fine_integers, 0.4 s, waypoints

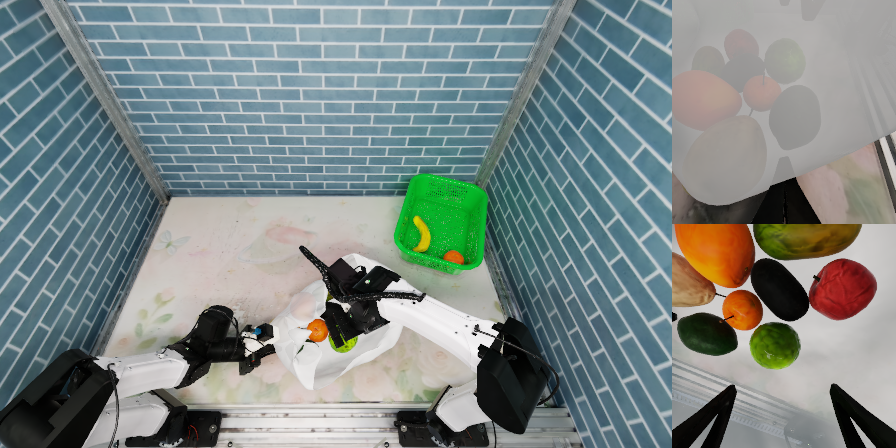R 192 -105 111, 8 10 -99, 45 -89 -5, 94. L 170 88 38, 18 -83 -53, -98 -21 -2, 0. Camera -115 -55 880, 64 -1 -77, 0 -100 1
19234,-10501,11129,-29760,-6952,-1620,9420,16961,8784,3849,17991,-14721,10078,0

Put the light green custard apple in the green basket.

19897,-8224,4812,-29441,-7427,-1984,9420,16804,9710,2475,18780,-14657,9619,0
